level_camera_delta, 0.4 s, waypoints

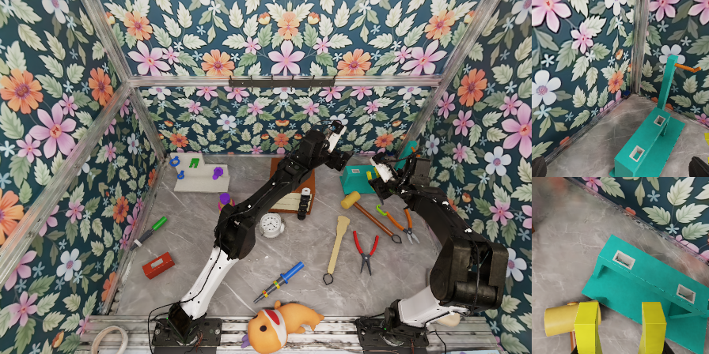R 395 704 569, -19 63 76, 86 -27 44, 43. L 253 604 637, 76 20 62, 63 0 -78, 93. Camera 889, 0 77 64, 100 1 0

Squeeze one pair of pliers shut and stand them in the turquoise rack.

R545436568534524527457 L501504500499500501500
